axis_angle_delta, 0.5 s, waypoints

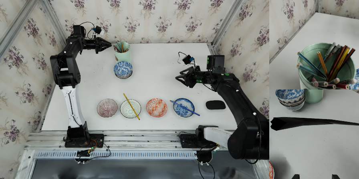R 293 -200 188, 52 62 -58, 76 -65 -1, 37. L 544 197 179, 29 -92 -27, -95 -31 3, 10. Camera -179 29 818, 52 1 -85, 0 -100 -1

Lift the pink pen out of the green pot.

right position: 0.0 0.0 0.0
left position: -0.1 0.0 -0.5; rotation: 0.01 0.93 -0.37 0.7; gripper: 1.0
